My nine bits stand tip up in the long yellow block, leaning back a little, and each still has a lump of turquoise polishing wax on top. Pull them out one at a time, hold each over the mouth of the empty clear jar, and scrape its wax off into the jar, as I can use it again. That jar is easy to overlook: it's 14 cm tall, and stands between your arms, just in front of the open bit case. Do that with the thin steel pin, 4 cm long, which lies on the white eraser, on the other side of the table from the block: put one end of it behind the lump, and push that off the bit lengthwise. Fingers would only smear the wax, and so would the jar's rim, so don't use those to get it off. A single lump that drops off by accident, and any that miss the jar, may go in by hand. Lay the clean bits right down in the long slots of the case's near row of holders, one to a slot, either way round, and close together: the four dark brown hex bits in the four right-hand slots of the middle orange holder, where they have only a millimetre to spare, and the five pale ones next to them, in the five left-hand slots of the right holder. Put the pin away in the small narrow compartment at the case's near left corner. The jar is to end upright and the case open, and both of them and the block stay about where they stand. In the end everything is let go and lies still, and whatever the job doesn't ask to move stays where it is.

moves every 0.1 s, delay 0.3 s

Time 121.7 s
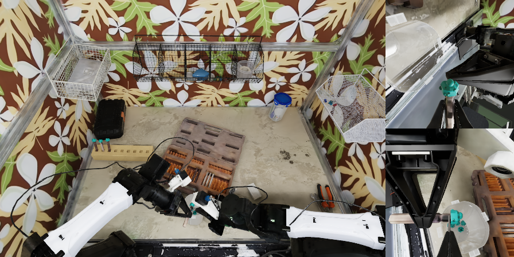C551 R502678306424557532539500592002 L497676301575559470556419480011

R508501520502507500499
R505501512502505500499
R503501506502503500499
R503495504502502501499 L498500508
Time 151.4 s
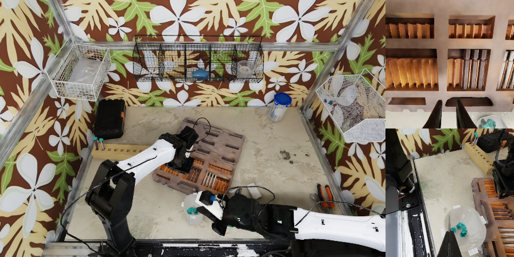C551 R503673305420551532538500593002 L484701355507598518594499466016

L431471553546500492505
L430465555548501493505
L428462554549501494505
L425460551549501496500
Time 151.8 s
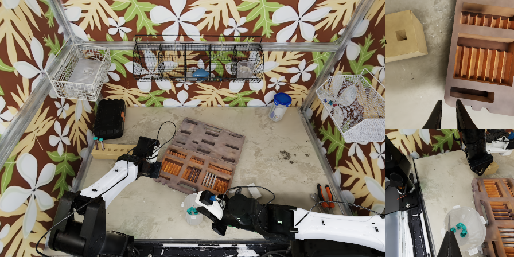C551 R503673305420551532538500593002 L454704358508590543597502478017

L426459548548502499500
L426460545546502501500
L434463539541502503500
L439463535537502504500
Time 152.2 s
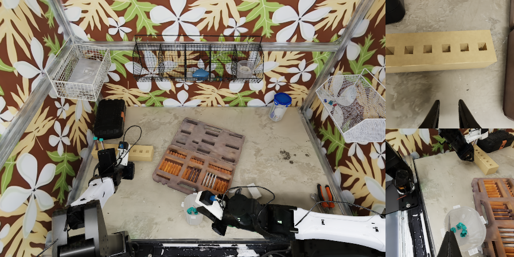C551 R503673305420551532538500593002 L427705365508572569599498490022

L452463530533503506500
L460463527529502507500
L467462525525502508500
L469462524522501508500
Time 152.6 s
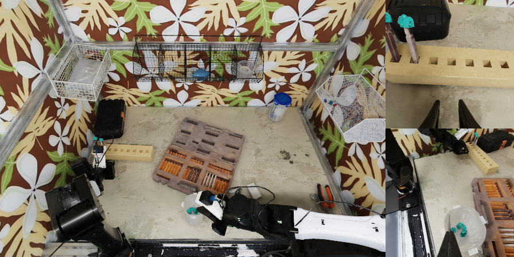C551 R503673305420551532538500593002 L406708371507553585600492497022

L475464521518501508500
L481467518515502508500
L486469515513502508500
L487471514512502508500
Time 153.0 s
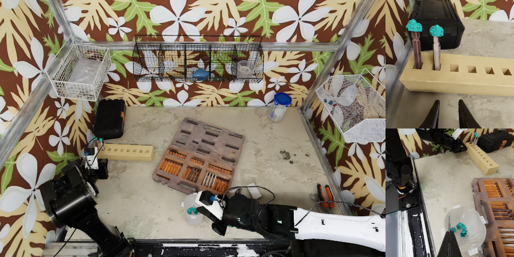C551 R503673305420551532538500593002 L398707373506542590600492497022

L487473513511501508500
L487474513511501508500
L489476512510500507500
L493483508507500505500
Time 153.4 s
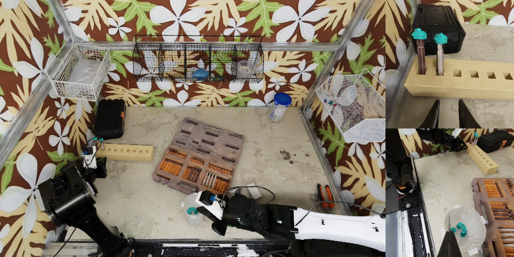C551 R503673305420551532538500593002 L397706374506540592600492496022

L496490504505500503500
L498495502503500502500
L499498501
hold
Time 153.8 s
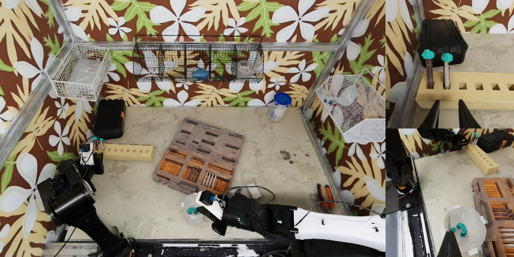C551 R503673305420551532538500593002 L395700377505533594600498495023

hold
hold
hold
L500504507497501499500
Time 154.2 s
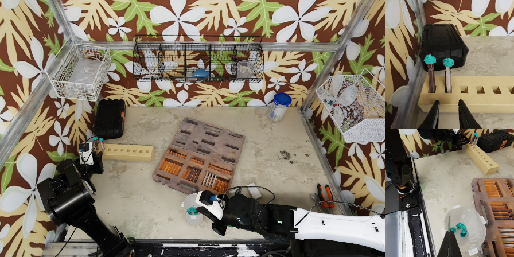C551 R503673305420551532538500593002 L394699378505530595600500495023

L500506514495501499500
L500508522495502499500
L502511525495501499500
L502515522495500499500
L502515520496499499500
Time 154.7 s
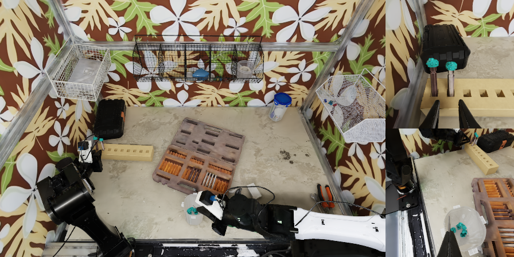C551 R503673305420551532538500593002 L393698380505531595600500495023

L500513515497499499500
L500510512497499500500
L500506507
L499503504
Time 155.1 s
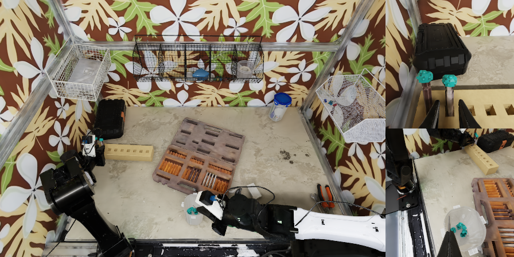C551 R503673305420551532538500593002 L394701388508533594600499492023

L500504502
L500504501
L500504501
L500505501
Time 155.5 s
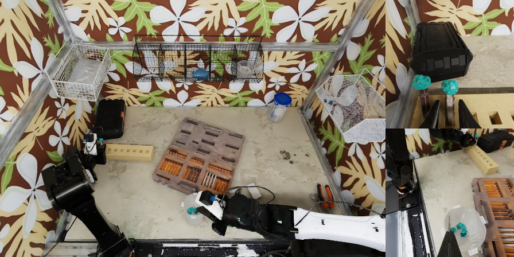C551 R503673305420551532538500593002 L394702390508533594600499492023

L500504501
L500503500
L500503500
hold
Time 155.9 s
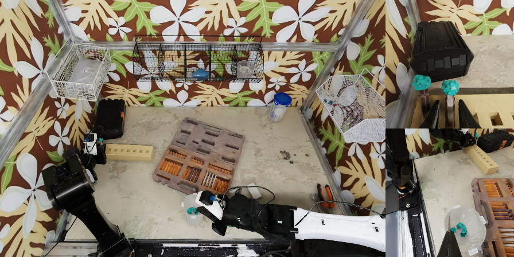C551 R503673305420551532538500593002 L394703390507534594600499493023

hold
hold
hold
hold
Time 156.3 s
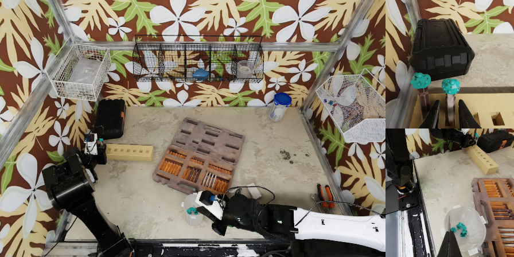C551 R503673305420551532538500593002 L394704390507535593600499493023

L500499500501500500477
L500499500501500500477
L500499500500500500490
L500499500500500500490
L500499500500500500490
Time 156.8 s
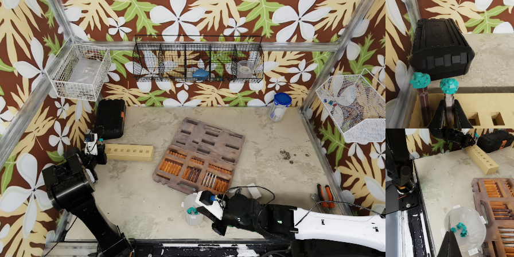C551 R503673305420551532538500593002 L394704390507535593600499493010

L500491502504500499490
L500483504507500499490
L501474507510500499490
L501467508511500500490
L503457510508501499490
L505449511504501499490
L517437503498505498490
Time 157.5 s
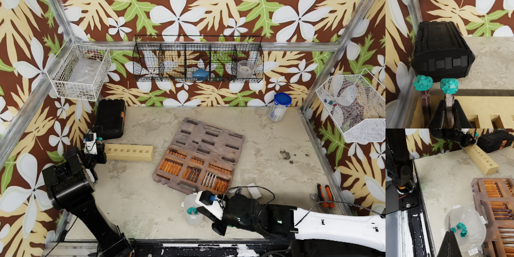C551 R503673305420551532538500593002 L394702391506533594600497494010

L528434492492508496490
L546455465482513492490
L562481443472518488490
L573502428466520485490
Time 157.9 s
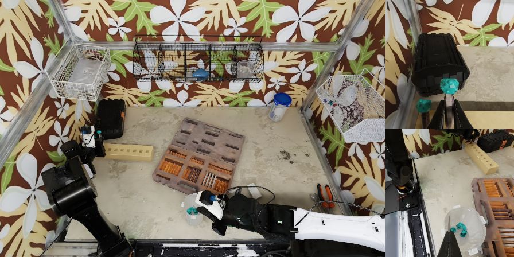C551 R503673305420551532538500593002 L396690394509532594600495493010

L578508423463522483490
L578505422463522483490
L577500421464522484490
L577497420465521484490
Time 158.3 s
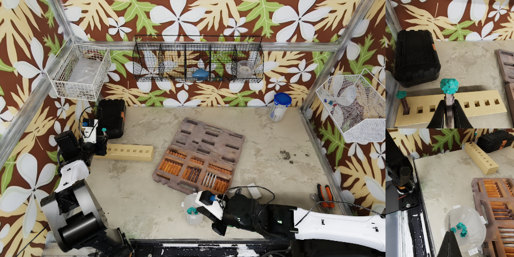C551 R503673305420551532538500593002 L411678381524549584597485481010

L577494418466520484490
L575492419466520483490
L573490420467519484490
L572488421467518483490
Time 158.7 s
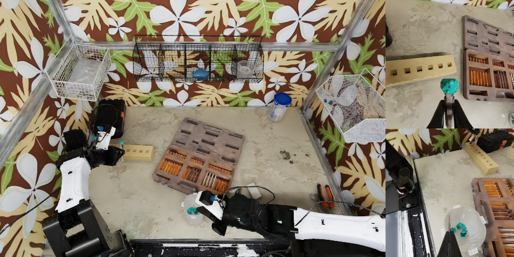C551 R503673305420551532538500593002 L433678361545569557589466470010

L571486422467517483490
L570484424467515483490
L568483427466513483490
L566485430467511485490
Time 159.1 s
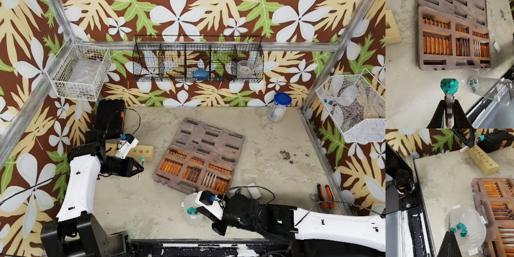C551 R503673305420551532538500593002 L455677341562575522577446465010

L562490433467508487490
L555495441473504489490
L549498452480500491490
L539499464488498493490
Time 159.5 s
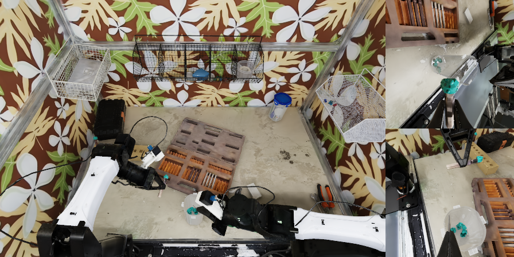C551 R503673305420551532538500593002 L477674322571569488563430467010

L533500471492497495490
L522500480493497496490
L514500486494497497490
R499506500499500498499 L506500492495497498490
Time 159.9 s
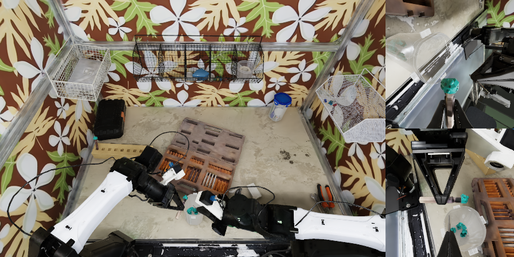C551 R503673305420551532538500593002 L492676305572563471557422474010

R498511500499500496499 L502500494496498499490
R497515500499500495499 L499500494497499499490
R496518500498500494499 L498500493497500499490
R497513500499500495499 L498500492
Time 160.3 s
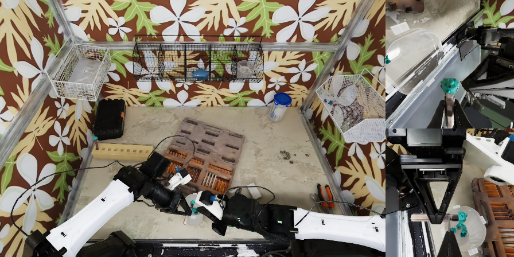C551 R503673305420551532538500593002 L497676302574560471556420477010

R498508500499500497499 L497501492
R499504500 L498500493
R499503500 L499499494
R499503500 L499499496
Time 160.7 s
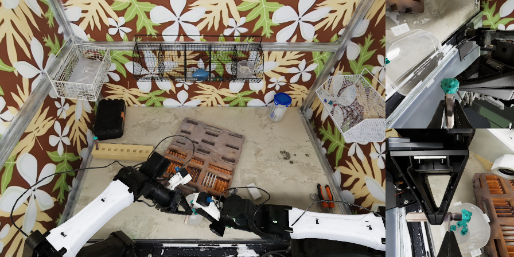C551 R502677305422554532537500593002 L497676302575560471556420479010

R499503500 L499500496
R499502500 L499500497
hold
hold
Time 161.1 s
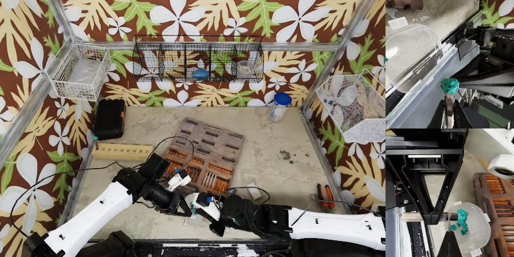C551 R502677305422555531537500593002 L497676301575559470555419479010

hold
R499498500
R499498500
R499497500
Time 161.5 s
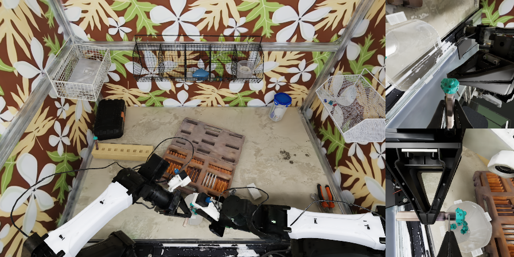C551 R502678305423556531537499593002 L497676301575559469555419480010

R499499501
R499501501500500500499
R500502504500502499499
R502501508500503500499
R504499513500504500499
R505499516500506501499
R506499519500507501499
R506499519500507501499
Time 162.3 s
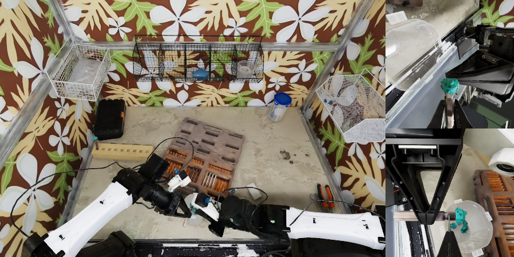C551 R502679305424557531537499593002 L497676300575559469555419480011

R507499521500507500499
R507499521501508500499
R505499515501506500499
R503499508500503501499
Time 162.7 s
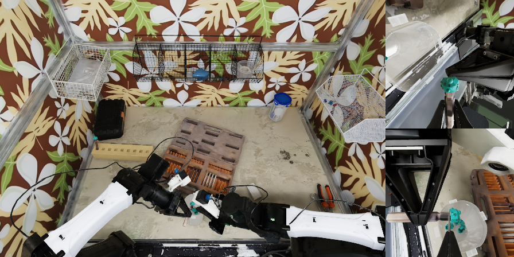C551 R503679308425557533540500592002 L497676301575559470556419480011

R503493506501502502499 L499500509501501500490
R504488505501502504499 L497500517501502500490
R504482502502501506499 L497498542501501502490
R505476501502501508499 L498493565502499503490
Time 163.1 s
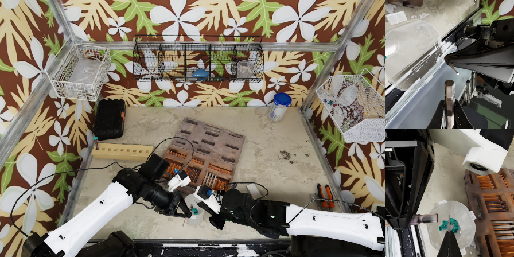C551 R504679311426557537544499590002 L497676300575559469555419480011

R504474497502500508499 L507494574509498514490
R503476493502498508499 L514499571515498527490
R502478490502497507499 L521501554519498536490
R501479486502496507499 L524503546520496541490
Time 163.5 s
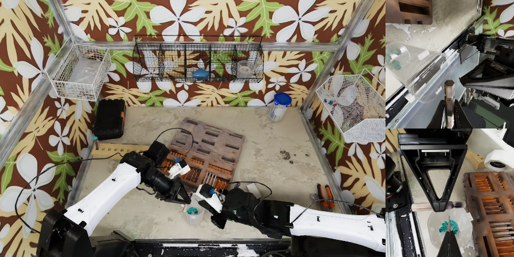C551 R505675311424553538544500590002 L497676315573561470558421482011

R501479485502496507499 L523509541519493544490
R501480486502496507499 L521512543520491545490
R502483490501497506499 L524526545521490543490
R502486493501498505499 L526537545522490540490
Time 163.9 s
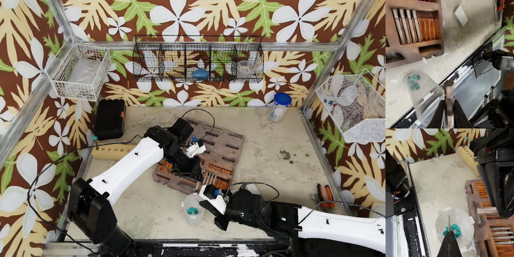C551 R505669308420548536541501591002 L509672331553582481575443465011

R502490497501499504499 L521556539518491531490
R501493498 L516567534515492522490
R501494499 L504566526511493515490
R501495499 L500561523509494509490
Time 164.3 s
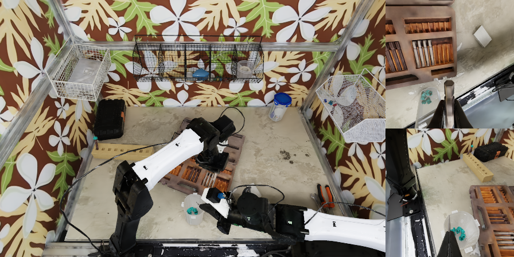C551 R505665305417544534538501592002 L524679341523597498588479458011

R501494499 L499551519508495506490
R501495500 L499545516507496505490
R501495500 L499533515506496504490
R501497500 L498526513505497504490
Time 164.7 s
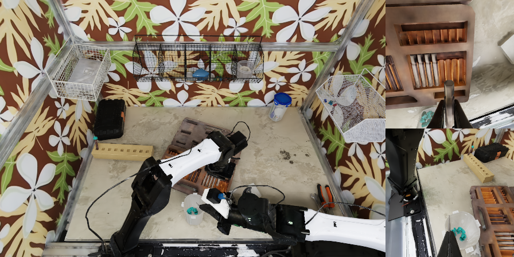C551 R505665305416543534538501593002 L526698343508600503591493459011

L497518512505497504490
L495514510505497505490
L494513509504497505490
R500503500 L493512509504497506490
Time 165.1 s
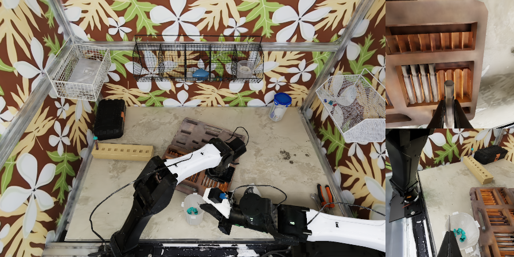C551 R505663304416542534538502593002 L527706345508600504591494460011

R500503500 L492512509504497506490
R500504500 L492512508504497506490
R500504500 L493511507503497505490
R500503500 L495507505502498504490
